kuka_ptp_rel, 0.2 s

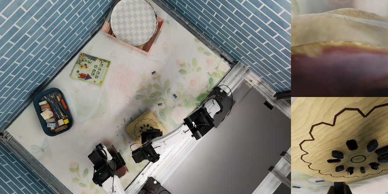R joints 70 122 94 -75 22 -55, 184 5 63, 28 -32 -90, 80 60 4, 11. L joints -12 86 60 -65 0 7, 238 251 98, -2 1 -100, -34 -94 0, 74. Camera 239 -26 1283, 6 -7 -100, -80 -60 0

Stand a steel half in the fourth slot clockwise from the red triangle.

R: PTP_REL {A1 0.55, A2 0.11, A3 0.07, A4 -0.06, A5 0.18, A6 -0.23}
R: GRIP(8.7)
L: GRIP(34.0)
